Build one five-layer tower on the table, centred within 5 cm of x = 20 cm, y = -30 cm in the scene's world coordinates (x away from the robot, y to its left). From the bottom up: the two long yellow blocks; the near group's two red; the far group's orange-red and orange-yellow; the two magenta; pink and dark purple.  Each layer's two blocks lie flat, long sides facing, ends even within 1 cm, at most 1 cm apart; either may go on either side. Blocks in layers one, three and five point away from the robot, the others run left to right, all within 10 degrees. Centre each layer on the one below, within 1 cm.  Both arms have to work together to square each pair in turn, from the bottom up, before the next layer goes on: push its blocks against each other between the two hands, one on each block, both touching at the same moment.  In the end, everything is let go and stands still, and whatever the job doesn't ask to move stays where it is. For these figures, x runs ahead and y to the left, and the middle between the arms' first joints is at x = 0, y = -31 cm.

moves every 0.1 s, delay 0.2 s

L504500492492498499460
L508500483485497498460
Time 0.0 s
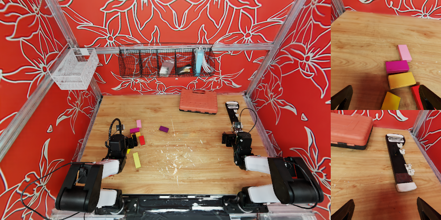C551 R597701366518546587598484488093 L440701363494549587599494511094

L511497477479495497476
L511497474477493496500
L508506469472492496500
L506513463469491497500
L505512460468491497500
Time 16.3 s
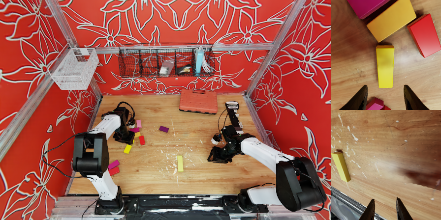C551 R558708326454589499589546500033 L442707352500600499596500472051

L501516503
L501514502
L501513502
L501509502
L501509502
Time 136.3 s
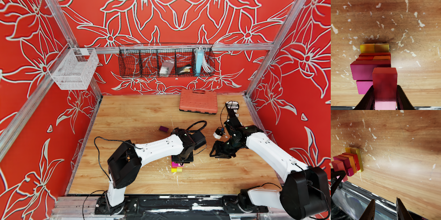C551 R558693326454589498589546501032 L518701324499599511600501499028

hold
L499498499
L499498499
L499498499
L499498499
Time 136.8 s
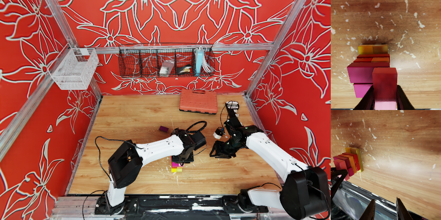C551 R558693326454589498589546501032 L519702324500599511600500500028

L499498500
L499498500
L499498500
L499498500
L499498500
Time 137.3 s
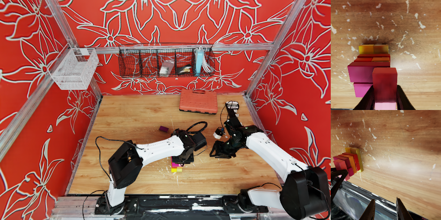C551 R558693326454589498589546501032 L519702324499599512600501501028

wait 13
L501498500501500499514
L501497500501500499507
L500488500502500497500
L498480499503500496500
L499470499501500498500
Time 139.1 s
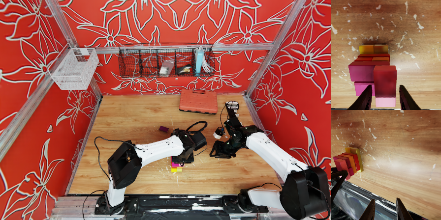C551 R558693326454589498589546501032 L519701324500599513600500501037

L499466500499500502500
L497472510498498503500
L492482519498496503500
L483501527496490504500
L479512534495483504500
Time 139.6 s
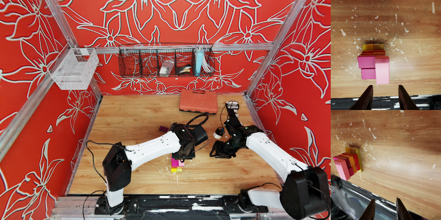C551 R558693326454589498589546501032 L520687325505599516600494502035

L482517537494480503516
L487518537494478501516
L489517537494476499509
L489517537495475498500
L489517537495475497500
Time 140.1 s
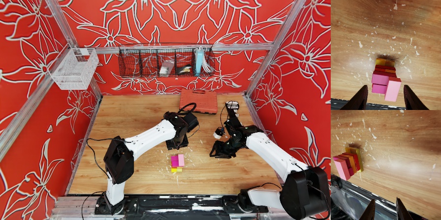C551 R558693326454589498589546501032 L511688339500599513597497523050

L489518537495475497500
L490518537495475497500
L489518537495474497500
L489519537495474497500
L488519536495474497500
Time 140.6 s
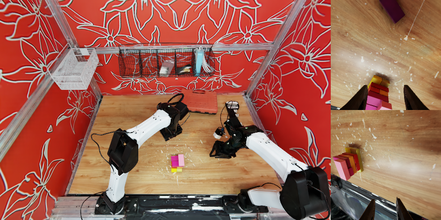C551 R558693326454589498589546501032 L505691355500599511585494552050

L487520536495474497500
L487521536495474497500
L487521535495474497500
L488522531495476497500
L491520522495481497500
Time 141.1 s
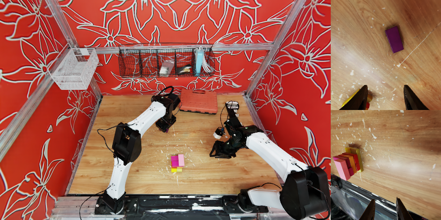C551 R558693326454589498589546501032 L499694370501599510564491576050

L494522516495484498500
L496523513495485498500
L498524512496487498500
L497524511496488498500
L498522510497489498500
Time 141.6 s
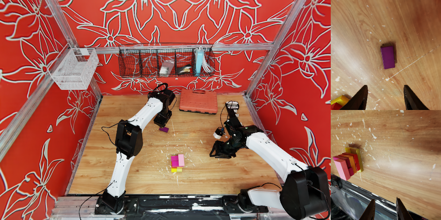C551 R558693326454589498589546501032 L495697379502599510546490588050

L499519509497492498500
L502520508497494498500
L503522507497496499500
L503524506498497499500
L502524505498498499500
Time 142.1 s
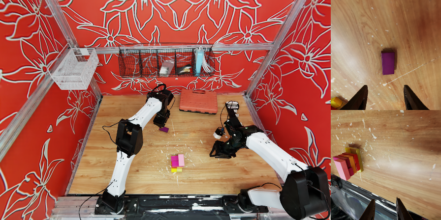C551 R558693326454589498589546501032 L493700380502600508538492592050

L502521504498498499500
L501520502497498500500
L501518502497498500500
L500518501496498500500
L500518501496498500500
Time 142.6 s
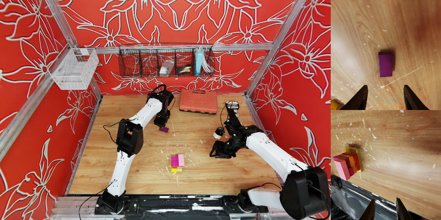C551 R558693326454589498589546501032 L494702382502600509538490592050

L500518501496498500500
L500515501497498500500
L500508502
L501501503
L501498502
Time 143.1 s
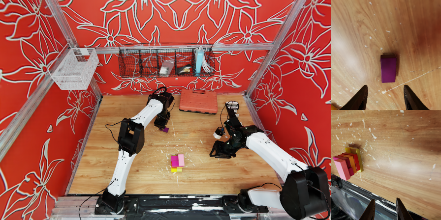C551 R558693326454589498589546501032 L494706381501600506537494593050

L501498502
L501498501
hold
hold
hold
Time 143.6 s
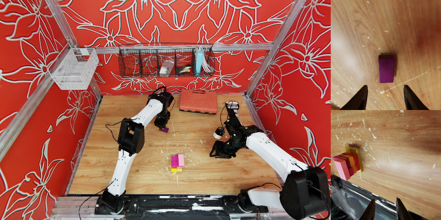C551 R558693326454589498589546501032 L494706382502600506536493593050

hold
L502509501
L503516503501500499500
L503519503
L502522501
L501521500
L501520499
L500519497
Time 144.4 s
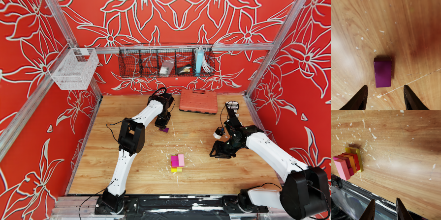C551 R558693326454589498589546501032 L495709383504600508536491593050

L500515497
L499515496
L499515496498501501500
L499517495497501502500
L499515495497501502500
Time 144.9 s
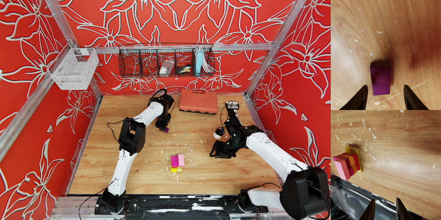C551 R558693326454589498589546501032 L495713384504600509536490593050

L499513495
L499508496
L499506496
L499505496
L499505496
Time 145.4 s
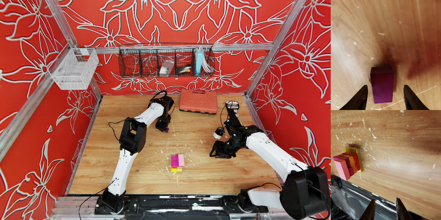C551 R558693326454589498589546501032 L495716384503600507536492593050

L499505496
L499504496
L500503497
L500502498
hold
hold
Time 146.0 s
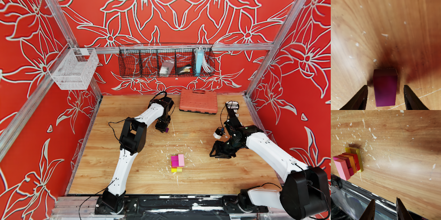C551 R558693326454589498589546501032 L495717383503600506536493593050

hold
L500501501500500500464
L500501501500500500464
L500500501500500500481
L500500500500500500487
L499494499500500500487
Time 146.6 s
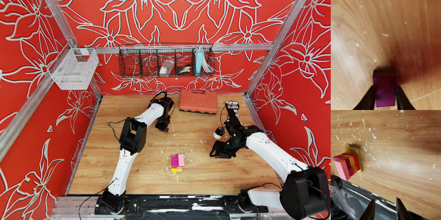C551 R558693326454589498589546501032 L495717383502600506536493593029

L499488498499500500487
L499479499
L500470500
L502464495501506500490
L502462487499511500490
L502464475498517501490
L506458468500521500490
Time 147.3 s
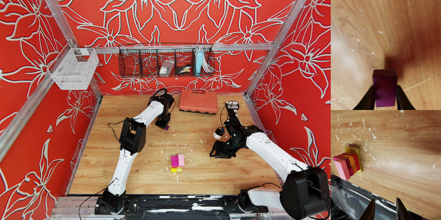C551 R558693326454589498589546501032 L495712383503600506537493593029

L510454463501524498490
L511455459501526498490
L510459460501526498490
L508466459501525498490
L508469459500525499490
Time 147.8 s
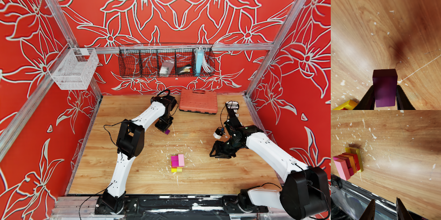C551 R558693326454589498589546501032 L497704371501600502560498580029

L508469459501525498490
L510470460501525498490
L508471458501525498490
L508473459501525498490
L507476457501525498490
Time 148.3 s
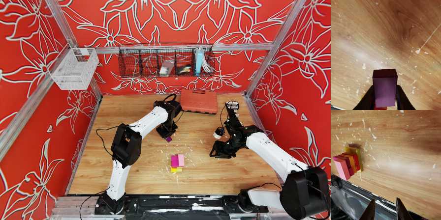C551 R558693326454589498589546501032 L501698356500600499581500558029

L507478457501525498490
L507480457501525498490
L508483458501524498490
L508486459501524498490
L505487472502517498490
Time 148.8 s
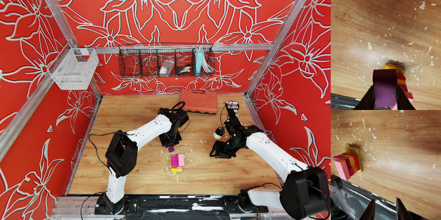C551 R558693326454589498589546501032 L505695339499600498595502530029

L504492477502515497490
L504495481503513496490
L504498481503513496490
L505493487503509496490
L507494494504506495490
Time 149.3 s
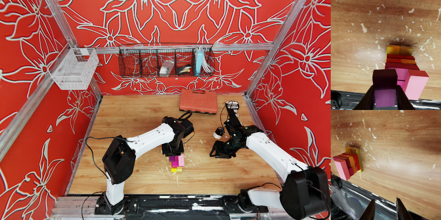C551 R558693326454589498589546501032 L506697327496600496600505508029

L505496500504502495490
L503499500503501496490
L502498501503501496490
L503498501503501496490
L503499500503501496490
